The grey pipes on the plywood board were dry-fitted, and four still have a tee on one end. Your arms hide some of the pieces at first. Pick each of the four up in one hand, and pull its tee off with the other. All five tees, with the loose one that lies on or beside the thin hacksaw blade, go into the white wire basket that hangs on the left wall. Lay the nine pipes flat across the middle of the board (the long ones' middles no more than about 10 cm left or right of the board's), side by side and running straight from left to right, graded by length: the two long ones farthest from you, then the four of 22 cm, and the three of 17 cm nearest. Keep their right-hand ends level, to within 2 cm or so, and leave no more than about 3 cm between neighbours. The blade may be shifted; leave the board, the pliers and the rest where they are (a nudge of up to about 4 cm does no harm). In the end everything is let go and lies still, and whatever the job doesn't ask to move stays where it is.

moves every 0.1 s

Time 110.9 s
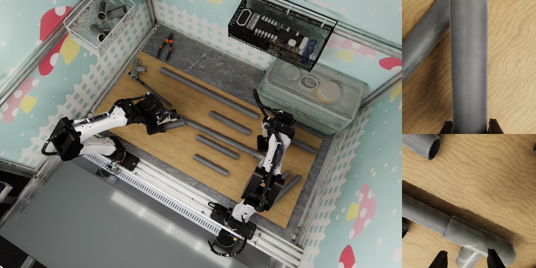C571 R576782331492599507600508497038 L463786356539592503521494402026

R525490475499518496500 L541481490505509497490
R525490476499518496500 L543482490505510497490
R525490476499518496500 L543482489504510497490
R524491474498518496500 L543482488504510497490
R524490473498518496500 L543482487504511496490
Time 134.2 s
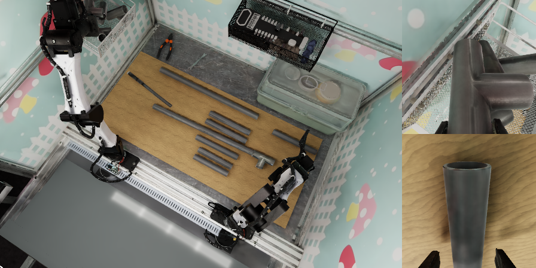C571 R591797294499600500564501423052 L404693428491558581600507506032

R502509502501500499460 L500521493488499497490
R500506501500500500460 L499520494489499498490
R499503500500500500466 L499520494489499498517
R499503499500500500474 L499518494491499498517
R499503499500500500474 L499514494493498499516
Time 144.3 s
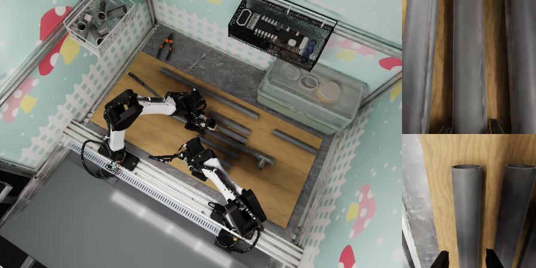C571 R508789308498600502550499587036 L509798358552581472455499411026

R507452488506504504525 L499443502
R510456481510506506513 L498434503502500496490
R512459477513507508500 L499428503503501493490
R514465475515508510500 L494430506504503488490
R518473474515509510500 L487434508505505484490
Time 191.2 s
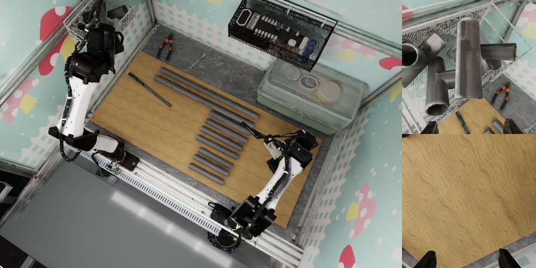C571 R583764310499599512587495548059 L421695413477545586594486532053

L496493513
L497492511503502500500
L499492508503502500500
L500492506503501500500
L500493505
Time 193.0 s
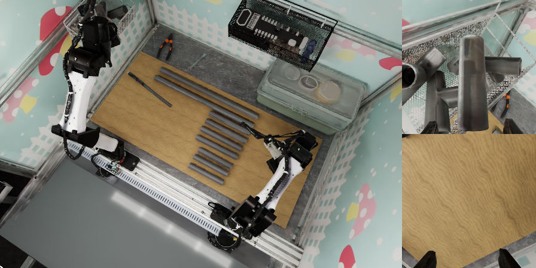C571 R583764310499599512587495548059 L417694420478544587593484532053

L499513524498503497500
L500514522498503497500
L501513518498503498500
L502511514498502498500
L503509509498502499460
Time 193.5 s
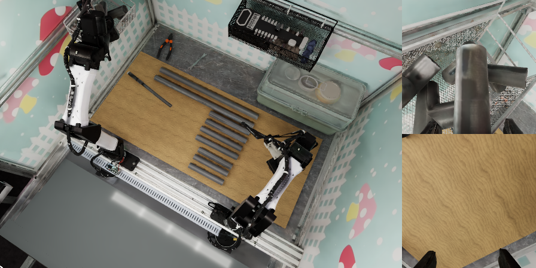C571 R583764310499599512587495548059 L416697427480546587593482531044

L503507505499502500460
L502505502499501500467
L501505501499501500470
L501505501499501500470
L501504501499500500470
L501501502499501500490
L501497503498502500490
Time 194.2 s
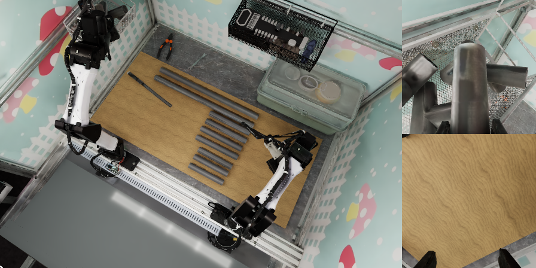C571 R583764310499599512587495548059 L416697428481546587594482530032

L502496504498504500490
L503494505497505499490
L503494506498506499490
L504494507498507499490
L504495508498507499490
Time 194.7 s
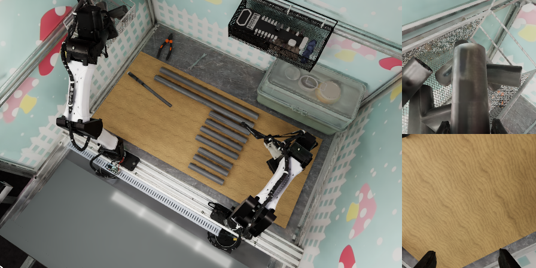C571 R583764310499599512587495548059 L417696429487550586595482525032

L504496508498507499490
L504497509498508499490
L504498509497508500490
L504500509497508500490
L504501509497507500490
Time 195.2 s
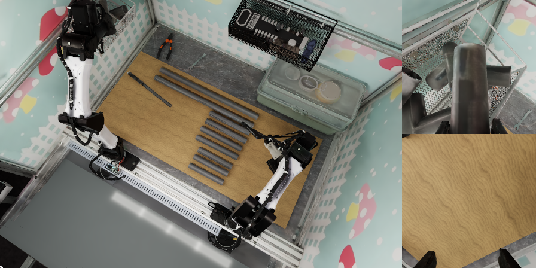C571 R583764310499599512587495548059 L418694431497553585597481516032

L503503509497507500490
L503504510496507499490
L503506510496507499490
L503508510495507499490
L503511510494507500490
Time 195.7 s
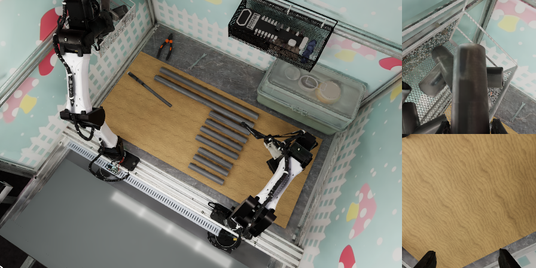C571 R583764310499599512587495548059 L419693433506554584598479506032

L503513510494508500490
L502517509493508500490
L501521508492508500490
L500525508491507501490
L500530507491506501490
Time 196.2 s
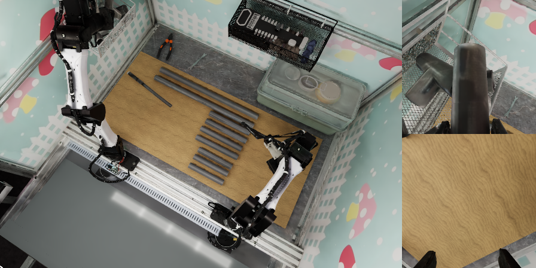C571 R583764310499599512587495548059 L420693436516554583597478495032

L499532505490503501490
L499534505490501501490
L498533504489500501514
L498533504489499502514
L498533504488499502513
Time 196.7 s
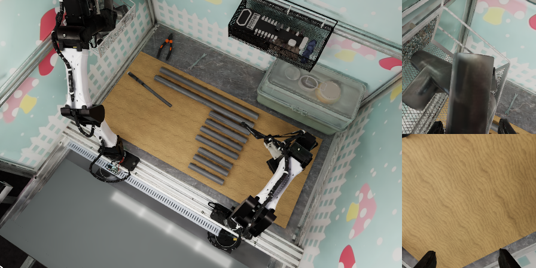C571 R583764310499599512587495548059 L420698437518556581597478493044

L498522501491499501500
L500511497495500501500
L499510497495500501500
L498505491495500501500
L497498486496499500500
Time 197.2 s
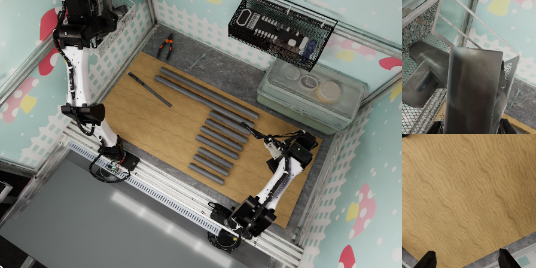C571 R583764310499599512587495548059 L420701437518560578598479494044

L496490481
L495481477
L495478478
L495480479
L496486482
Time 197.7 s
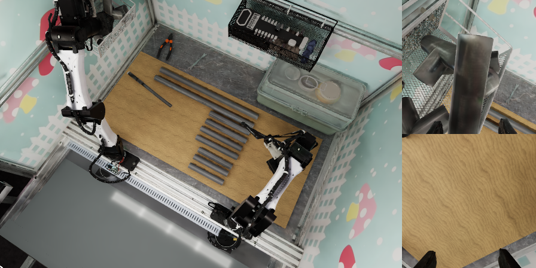C571 R583764310499599512587495548059 L418694430517560578598479496044

L497489484
L499494489
L500496493
L501498496
L501496498
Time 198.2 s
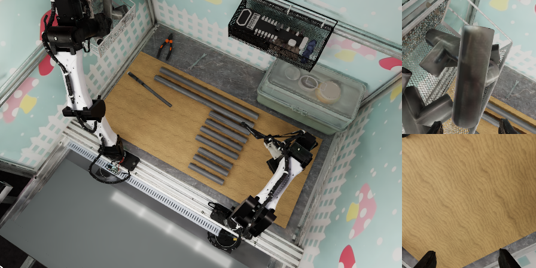C571 R583764310499599512587495548059 L417694427516563576598479497044

L501494499
L501493499
L501493499
L501495499
L501495499
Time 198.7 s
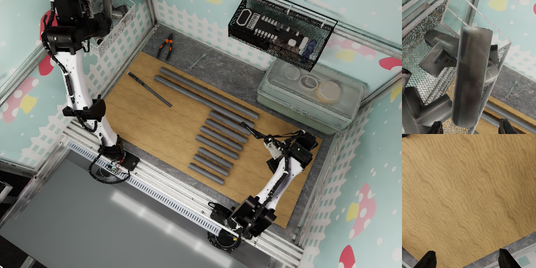C571 R583764310499599512587495548059 L417693427517562577598478496044

L501496499
L500496499
L500497500
L500497500
L500497500
L500497500
L500498500
L500498499
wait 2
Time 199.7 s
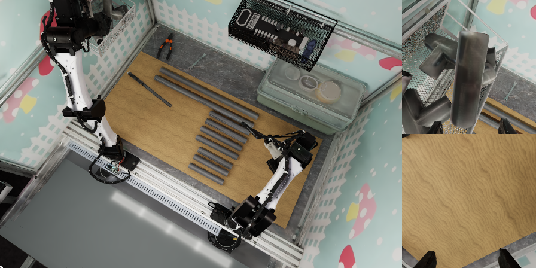C571 R583764310499599512587495548059 L417692427517560578598478496044

hold
L500503501
L500503501
hold
hold
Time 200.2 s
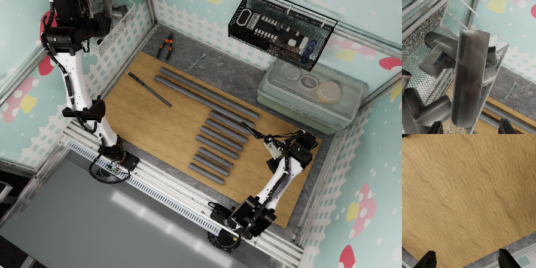C571 R583764310499599512587495548059 L417692427517561577598478496044

hold
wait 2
L500499501501501500508
L500499502502501500508
L500498503503501500505
L500496502504502499500
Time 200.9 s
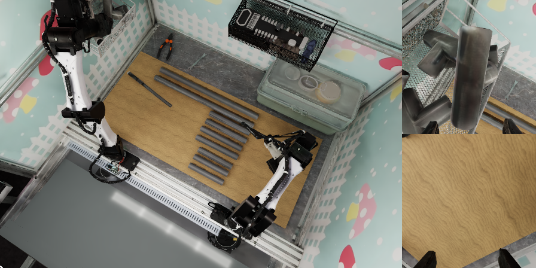C571 R583764310499599512587495548059 L418694427517561577598478495052

L500493504506502499500
L500493505506502499500
L501492506507502499500
L501492507507503499500
L501493507507503498500
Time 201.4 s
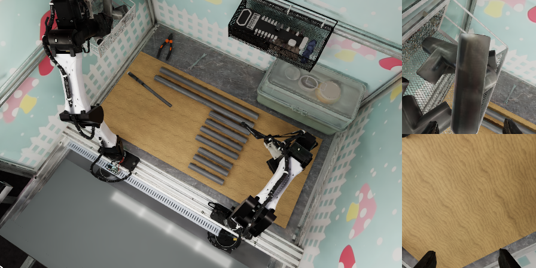C571 R583764310499599512587495548059 L417693429519557580597477492052

L501491508508503498500
L502491508508503498500
L502490509509503498500
L502491509509503498500
L501491509509503498500
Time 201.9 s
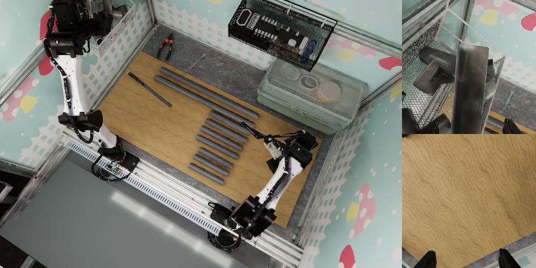C571 R583764310499599512587495548059 L417693431523551583596476489052

L501490510509503498500
L501489510509504499500
L502489510509504499500
L503490510509504499500
L503491509509504498500
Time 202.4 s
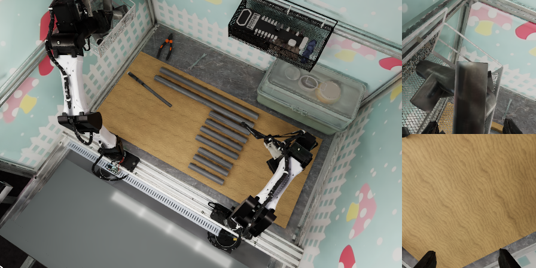C571 R583764310499599512587495548059 L417693435526544586595475484052

L503491509509503498500
L502490510509503498500
L502489510510503498500
L502490512509503498500
L503491514508503498500
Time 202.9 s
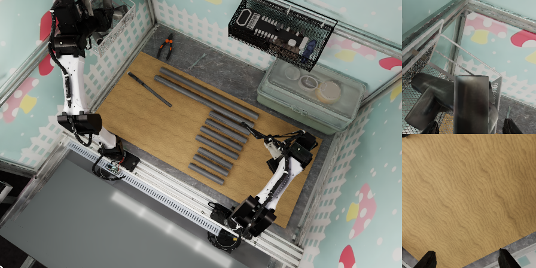C571 R583764310499599512587495548059 L418692439530537588594475479052

L505491519507502498500
L506496524505502498500
L505502522
L506505521
L506501517
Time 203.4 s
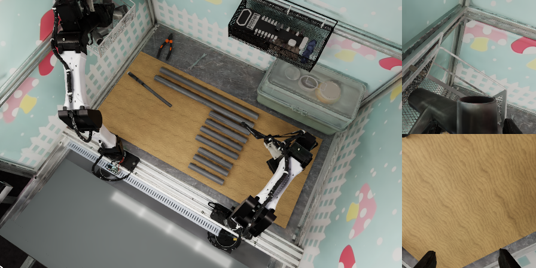C571 R583764310499599512587495548059 L418693445530533589594476477052

L506496511502500499460
L506495508501500499460
L503495506501499499466
L501496506501499499469
L501496506501499499469
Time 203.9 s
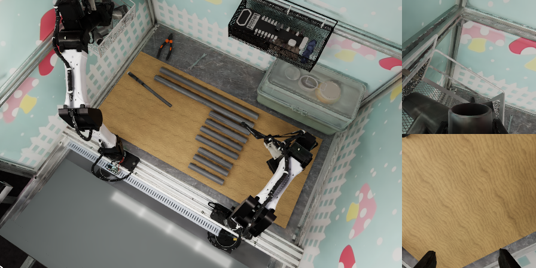C571 R583764310499599512587495548059 L419693446532533589594475476032

L501496506501499499469
L500495505501498500490
L499495502500497501490
L497494500499496502490
L497494498499496502490
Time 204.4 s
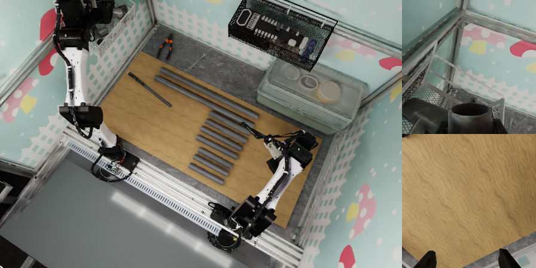C571 R583764310499599512587495548059 L420692448531533589594476477032

L497495496499496502490
L498497494498496502490
L499497494498497502490
L499496494498497503490
L500497494498497503490
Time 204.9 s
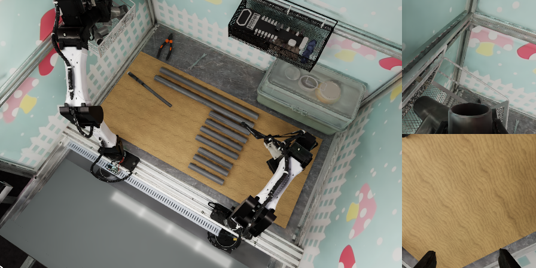C571 R583764310499599512587495548059 L418689447523535591596478483032

L501498493497497503490
L501499493497498503490
L500499493497498503490
L499499493497497503490
L500500493497497503490
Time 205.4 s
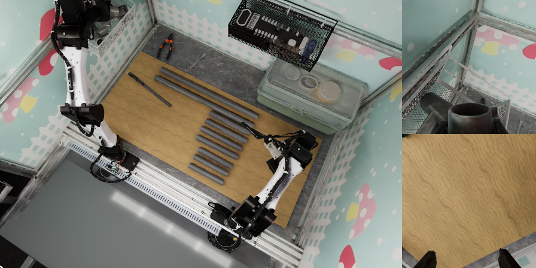C571 R583764310499599512587495548059 L418688446518537591597481488032

L501500494497498503490
L501501494497498503490
L500501495497498503490
L501502496497497503490
L501502496498498503490
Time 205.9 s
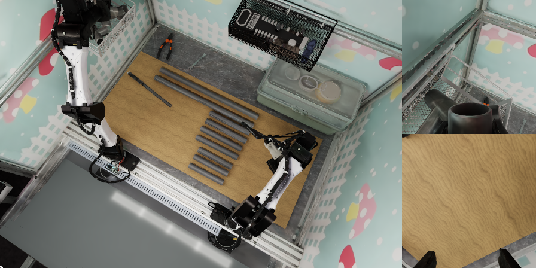C571 R583764310499599512587495548059 L418687445514540591598483492032

L501502497
L501502497
L501501497
L502501497
L502500497
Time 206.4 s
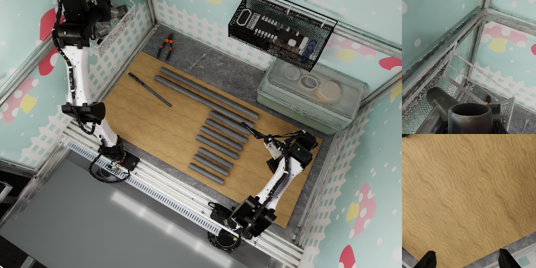C571 R583764310499599512587495548059 L418688445512541590599484494032

L502500498
L501500498
L501499498
L501499498
L500499498
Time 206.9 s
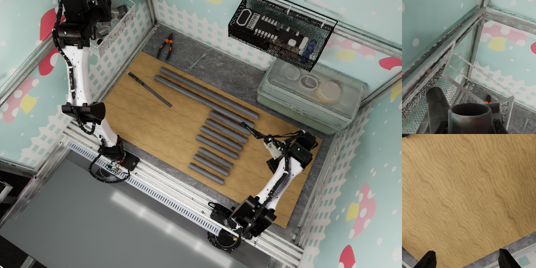C571 R583764310499599512587495548059 L418688444512541590599485493032

hold
hold
hold
hold
L499499498
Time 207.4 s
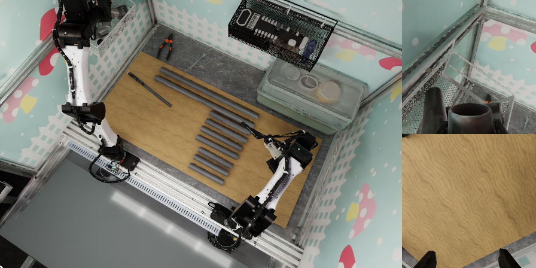C571 R583764310499599512587495548059 L418688444512541590599485493032

L500498498
L500498499
L500498500
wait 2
L500499500500501504490
L500500500500503509490
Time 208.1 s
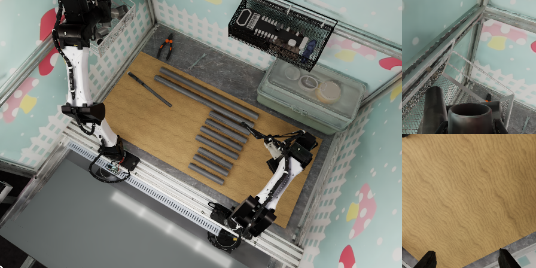C571 R583764310499599512587495548059 L418688444512541590599485493032

L501503499500504513490
L502505500500505516490
L503510501499505518490
L503513500498505518490
L502515500498505519490
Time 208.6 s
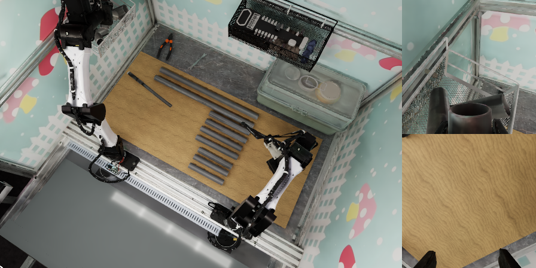C571 R583764310499599512587495548059 L419689443511543590599503487032

L502513499499505519490
L501511498500505519490
L502509499501505519490
L502507500502504517490
L502508501503504515490
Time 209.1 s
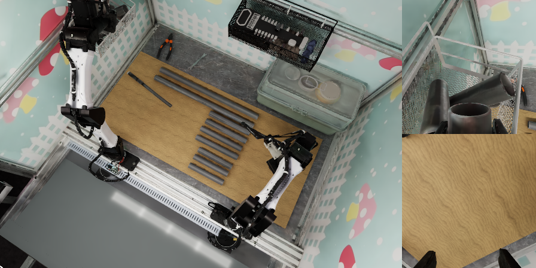C571 R583764310499599512587495548059 L420697442507549587594525479032

L502506501503502510490
L502505501503502506490
L502500502503501503514
L502499503502501501511
L502498503502501501510
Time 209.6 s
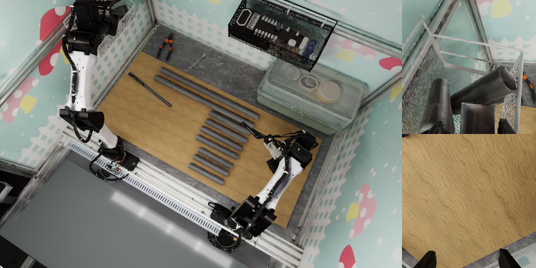C571 R583764310499599512587495548059 L420698441505547588592532478043

L502501503
L502504503
L502507503
L501502497500500500500
L501497491502500500500
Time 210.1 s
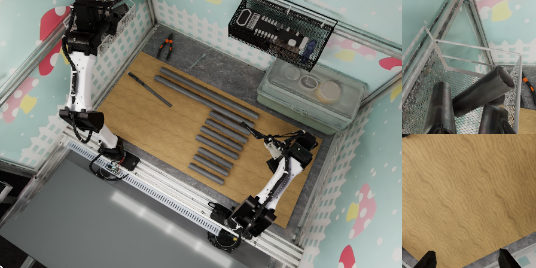C571 R583764310499599512587495548059 L420697441505545589592533478043

L500492483504500500500
L499485479505500500500
L498483479506499499500
L498489488504499500500
L498497492
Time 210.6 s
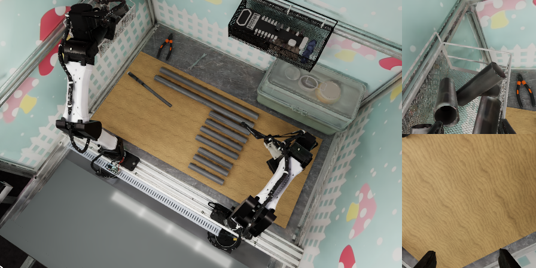C571 R583764310499599512587495548059 L420691433506539592592534480043

L499501494500499500500
L499502494
L499500491
L499498491501499500500
L498499491
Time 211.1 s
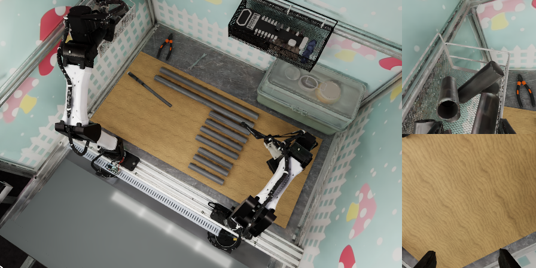C571 R583764310499599512587495548059 L420690430506538593592534481043

L498500491
L498500495
L499503497
L500505499
L500505499
L499505499
L499505499
L499505499
L499505499
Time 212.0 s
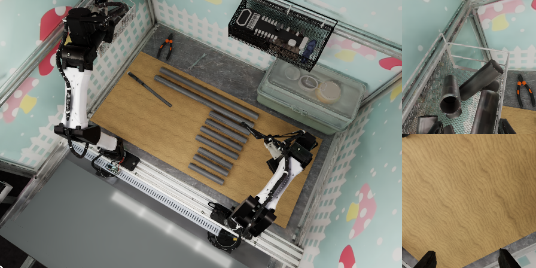C571 R583764310499599512587495548059 L420689429505537593592535481043

L500504499
L500503500
hold
hold
hold
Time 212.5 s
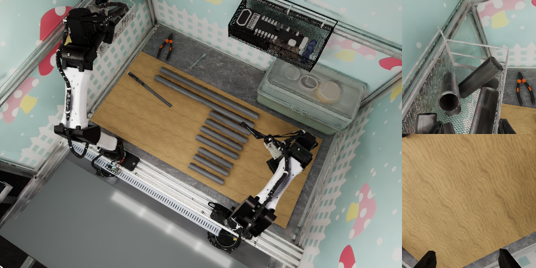C571 R583764310499599512587495548059 L420690428505538592592535481043

hold
L505500489500500499517
L510499478500500499517
L516504469500501500510
L517507465500500500500
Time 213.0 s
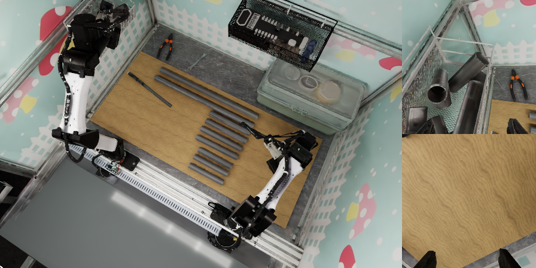C571 R583764310499599512587495548059 L425691422507539592591535478059

L516517469499500500500
L516523476498499500500
L514529482497499500500
L514529486498499500500
L510529488499498500500
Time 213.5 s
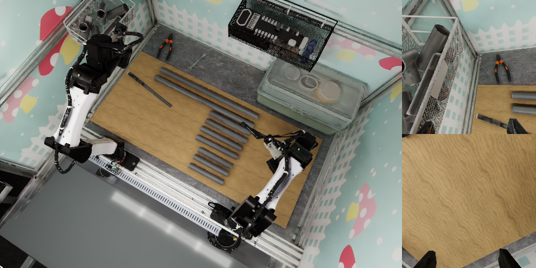C571 R583764310499599512587495548059 L433702411510544589589537472059

L508527488500498499500
L505527489500498498500
L504528490500498498500
L503529491500498497500
L503530492499498497500
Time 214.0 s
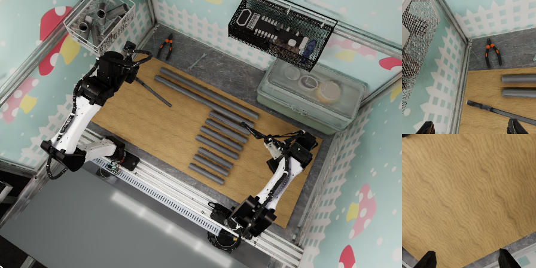C571 R583764310499599512587495548059 L436720403510551586587537468059

L502530493499498497500
L502531493499498497500
L502532493499499497500
L502532493498499497500
L503532493498499497500
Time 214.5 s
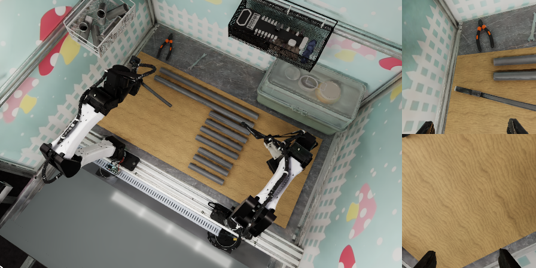C571 R583764310499599512587495548059 L436737398510556582587536465059

L504532493498500496500
L504533492498500496500
L504533492498500496500
L507530493498502495500
L508526494499502494500
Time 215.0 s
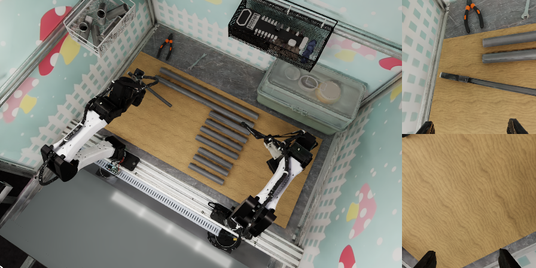C571 R583764310499599512587495548059 L436753393511562578586533461059

L508520496499503494500
L508509498500502494500
L508506499501502494500
L508506500501502494500
L508509498500502495500
